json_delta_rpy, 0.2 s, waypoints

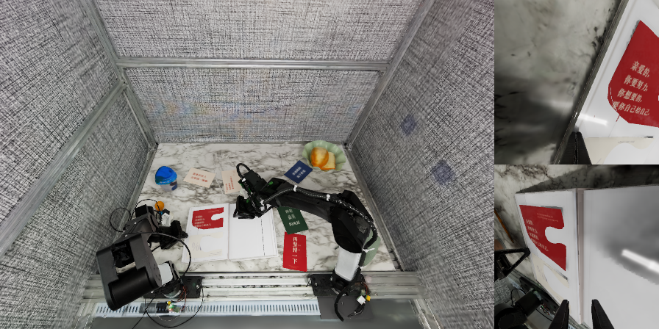R 234 72 99, -3 54 -84, 0 -84 -54, 20. L 185 293 18, 27 -50 -82, 38 -73 57, 0. Camera -141 52 868, 64 -2 -77, -2 -100 2

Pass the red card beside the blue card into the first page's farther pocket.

{"right": {"position": {"x": -11.1, "y": -69.8, "z": 0.0}, "rotation": {"roll": -15.2, "pitch": -1.6, "yaw": 0.9}, "grip": 0.11}, "left": {"position": {"x": -1.9, "y": -0.3, "z": -2.1}, "rotation": {"roll": 0.3, "pitch": 0.6, "yaw": -1.0}}}
